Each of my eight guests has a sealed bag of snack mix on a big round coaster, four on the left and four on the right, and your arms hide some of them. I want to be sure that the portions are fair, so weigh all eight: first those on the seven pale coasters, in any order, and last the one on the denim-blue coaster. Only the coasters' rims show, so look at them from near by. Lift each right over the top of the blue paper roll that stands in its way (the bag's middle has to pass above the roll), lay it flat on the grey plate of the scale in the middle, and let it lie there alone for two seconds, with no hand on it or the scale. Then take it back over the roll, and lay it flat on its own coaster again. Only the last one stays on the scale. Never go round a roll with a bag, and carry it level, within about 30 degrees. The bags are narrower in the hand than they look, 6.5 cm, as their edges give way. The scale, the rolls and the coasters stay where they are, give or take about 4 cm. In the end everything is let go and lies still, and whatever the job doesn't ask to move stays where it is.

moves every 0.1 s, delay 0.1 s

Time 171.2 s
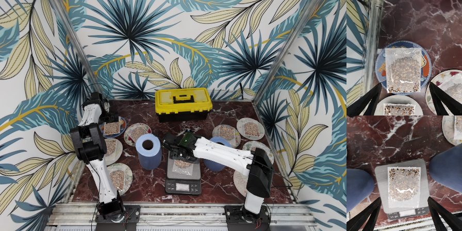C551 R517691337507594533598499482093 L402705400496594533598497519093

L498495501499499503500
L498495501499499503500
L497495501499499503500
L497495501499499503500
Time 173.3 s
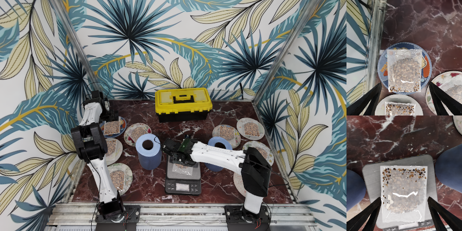C551 R517703336508594533598498482093 L401704401494594532598500520093

R500515503
R501515502
R501514502
R502511502
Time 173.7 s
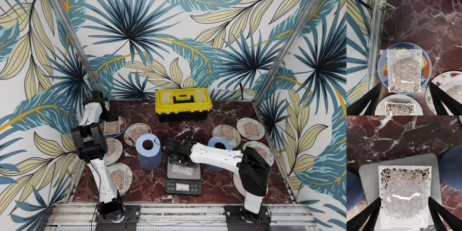C551 R517706337507594533598499482093 L401704401494594532598500520093

R501508502
R502506502
R502506502
R503506501
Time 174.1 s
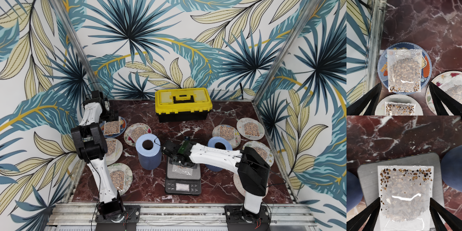C551 R517707337507594533598499482093 L401704401494594532598500520093

R503506501
R503506500
R501504500
hold
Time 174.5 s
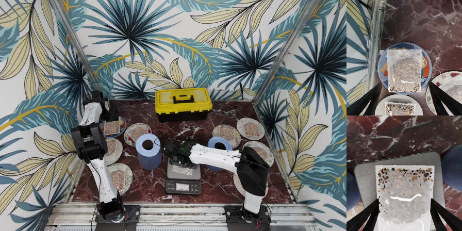C551 R517708337507594533598498482093 L401704401494594532598500520093

hold
hold
R500501501500500500460
R500500501500500500460
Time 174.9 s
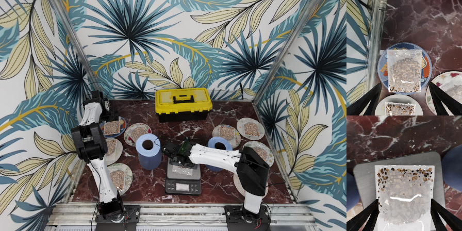C551 R517708337507594533598499482075 L401704401494594532598500520093

R501500501500500500471
R501500500499500499486
R501500500499500499487
R501500500499500499487
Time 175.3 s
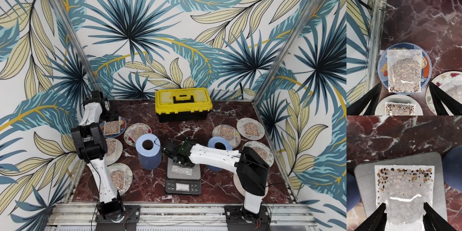C551 R517708337507594533598499482059 L401704401494594532598500520093

R501500500500500500487
R500487501
R501474501
R503452504500499499490
R503433506
R511423507502497500490
R523421505502497498490
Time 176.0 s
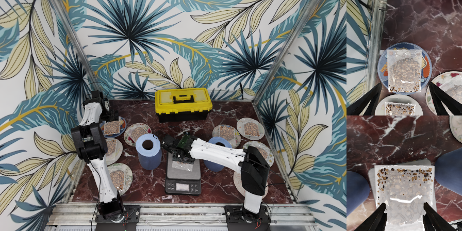C551 R516696340508594533598498482059 L401704401494594532598500520093

R539428501501497497490
R547433500501498498490
R551446498
R548457497
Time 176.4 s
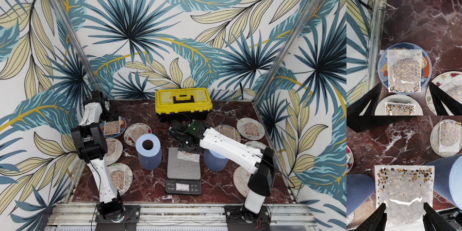C551 R525678343509594533598497483059 L401704401494594532598500520093

R545469495
R543477495501498501490
R544485493500499502490
R542487493500499503490
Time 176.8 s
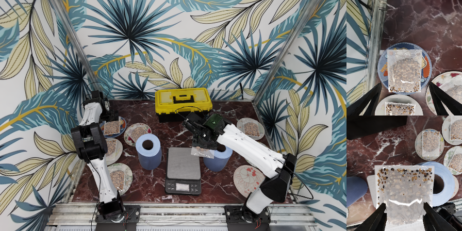C551 R540670343511594533598494482059 L401704401494594532598500520093

R541490492501498504490
R539490491502498505490
R537491490502498505490
R535491491503497506490
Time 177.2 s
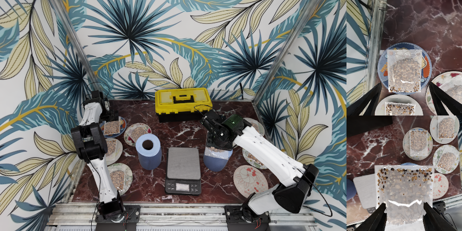C551 R558669341512595530598494479059 L401704401494594532598500520093

R533492490504497506490
R533493489504497505490
R532493487505497505490
R531494487505497505490
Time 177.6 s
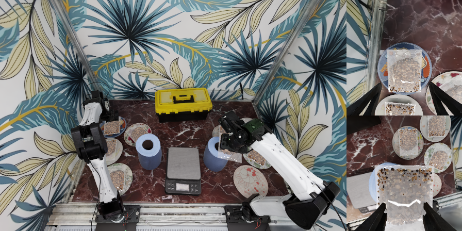C551 R570669338511595529597496477059 L401704401494594532598500520093

R531497485505496505490
R530498485505496505490
R528501485505495504490
R527504486505495504490
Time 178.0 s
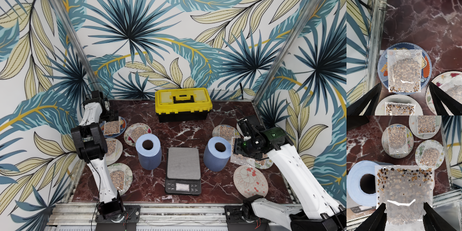C551 R585670331510595529597498474059 L401704401494594532598500520093

R523510487505494503490
R521514488505493503490
R517520490506492503490
R515522493506492503490
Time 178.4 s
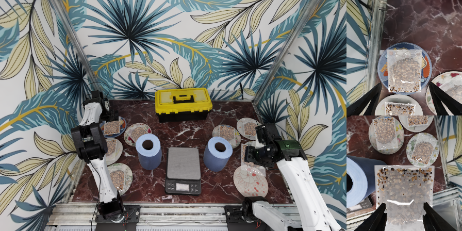C551 R595677324510596527596498473059 L401704401494594532598500520093

R511526495507492502490
R508527498507491502490
R507529500508492501490
R507528502509492501490
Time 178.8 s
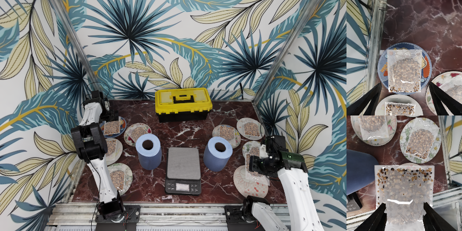C551 R600687318508597525597499474059 L401704401494594532598500520093

R506529504509492500490
R506529505509493500490
R505530506509493499490
R506531507510493499490
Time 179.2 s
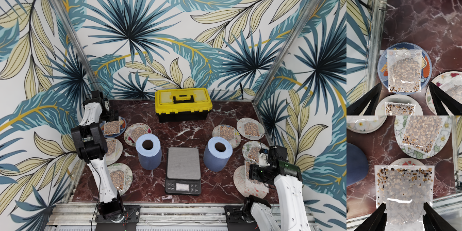C551 R604702314506597523597499476059 L401704401494594532598500520093

R505528509510494499490
R504523511510494499490
R503517514511494499490
R502508516511495499490
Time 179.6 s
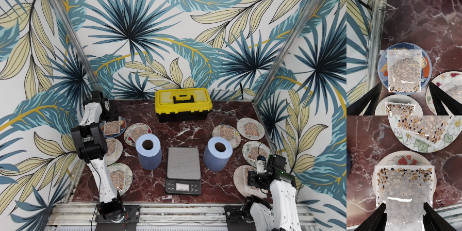C551 R605712311506597525598500479059 L401704401494594532598500520093

R501506516510496499490
R500504516510497499490
R500507513508498500490
R499506512508498500490
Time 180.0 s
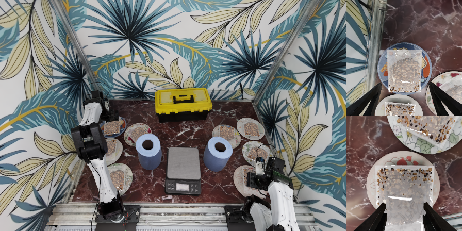C551 R606716312506596527598499480059 L401704401494594532598500520093

R500505512508498500490
R499504512508498500490
R499504512508498500490
R499503512507498500490
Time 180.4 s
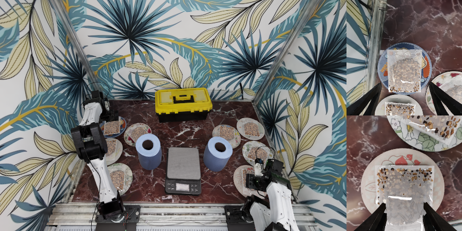C551 R606719312507596527598499480059 L401704401494594532598500520093

R499501512507498500490
R498500511506498501490
R498500509505498501490
R497500508505498501490
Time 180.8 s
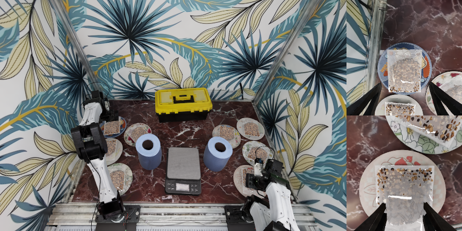C551 R606720313507595529598499481059 L401704401494594532598500520093

R497499508505498501490
R497499507505499501490
R497499506504499501490
R497499505503499501490
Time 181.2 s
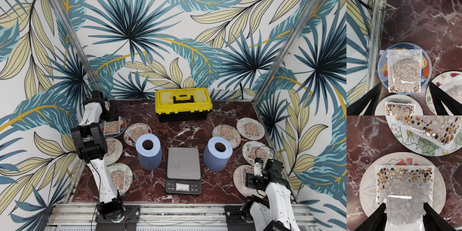C551 R607720314507595531598499481059 L401704401494594532598500520093

R498499503
R498499502
R499499501
hold
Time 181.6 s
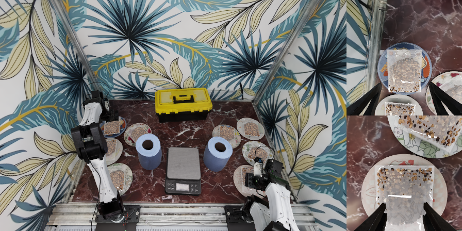C551 R606720315506594533598500482059 L401704401494594532598500520093

hold
hold
R501499500500500500536
R501498500500500500536
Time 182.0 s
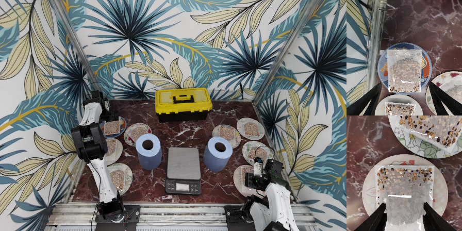C551 R606720315506594533598501482065 L401704401494594532598500520093

R501490500500500500524 L499507501
R501482500 L498514502
R501470500 L498523502
R501465500 L498530501
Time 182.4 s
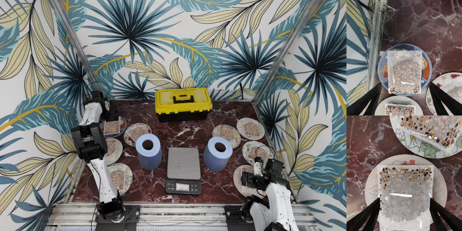C551 R606716315505594533598501482093 L401705402493594534598500520093

R499467497 L500533499
R498480494 L500525499
R497485492496500501500 L500520499
R498487493497500501500 L500517499
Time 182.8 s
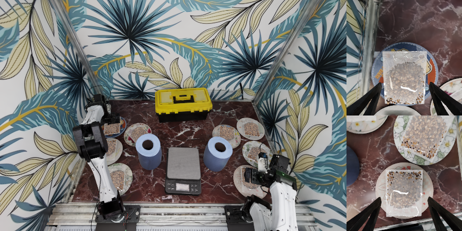C551 R606708316506594535598501482093 L401712402494594533598500520093

R499484496 L501518497
R501484497 L501519496
R500486497 L501518496
R500487497 L501516496
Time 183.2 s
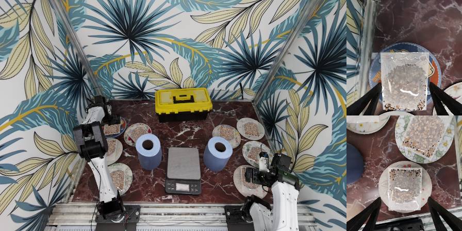C551 R606704315505594534598501482093 L400715403493594534598500520093

R500487498 L502516496
R501487498 L502516495
R501489498 L502515495
R501492498 L502513495
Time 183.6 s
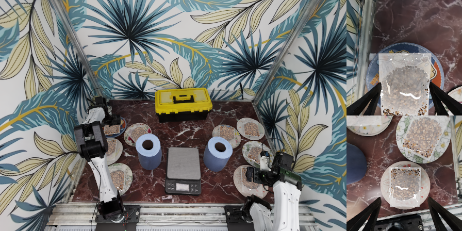C551 R605701315505594534598501482093 L400716403493594534598500520093

R501495498 L502511495
R501496499 L501510495
R501496499 L501509494
R501496500 L502509494
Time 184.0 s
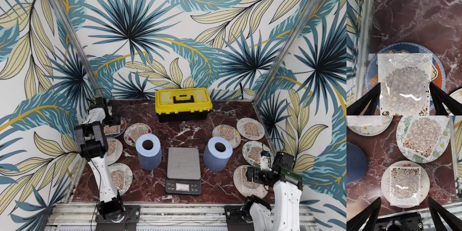C551 R605700315505594534598501482093 L400717403493594534598500520093

R501498500 L502508495
L501505497
L500503499
hold
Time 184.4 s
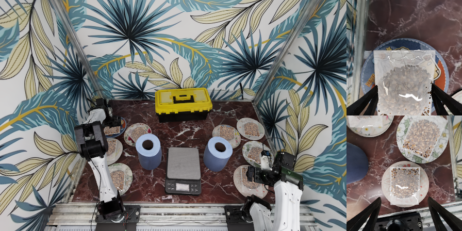C551 R605700315505594534598501482093 L401719402494594532598500520093

hold
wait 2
L500500499500500500460
L500500499500500500460
L501499500500500500470
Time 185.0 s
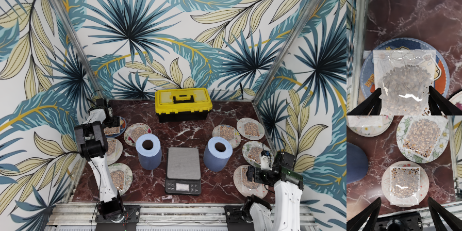C551 R605700315505594534598501482093 L401720402494594532598500520068

L501499500500500499485
L500499500500500499487
L500499500500500500487
L501499500500500500487
L503486498
L505473495
L516455486500501499490
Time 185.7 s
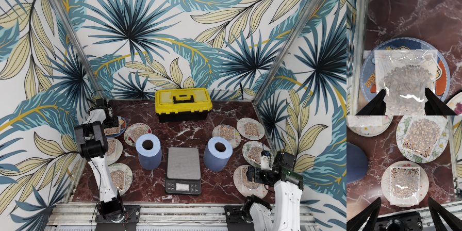C551 R606700315505594533598501482093 L401720402494594532598500520060

L525436478
L534424474
L527437482504500501490
L528446478503500500490
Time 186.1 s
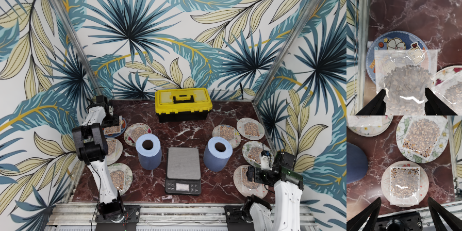C551 R606700315506594533598501482093 L409703395495595532599499517060

L528456473
L533454466498499499490
L536445467
L537442468502499499490
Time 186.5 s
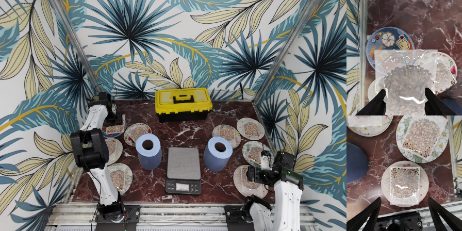C551 R606700315506594533598501482093 L417695388497596529599499515060

L534447467
L531453467500498499490
L530461467
L529464468
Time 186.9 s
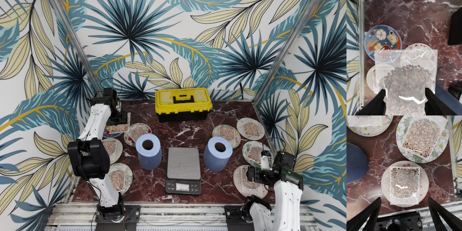C551 R606700315506594533598501482093 L431681379499596528599497512060

L529465470502497500490
L529465470503497500490
L529469469503496501490
L529476467502496501490
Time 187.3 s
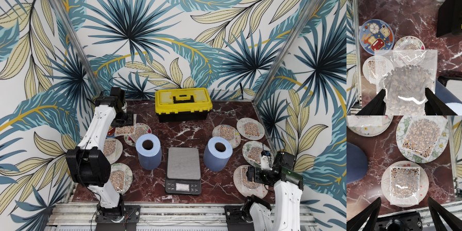C551 R606700315506594533598501482093 L440674372500596529599497511060

L529482466502496501490
L529484467502496501490
L529485469503495502490
L530485471504495502490
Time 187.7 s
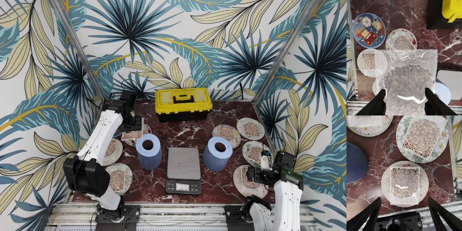C551 R606700315506594533598500482093 L454670362500596528600498509060

L529487473504494502490
L529488474504494502490
L529489477505494502490
L529489478505494502490
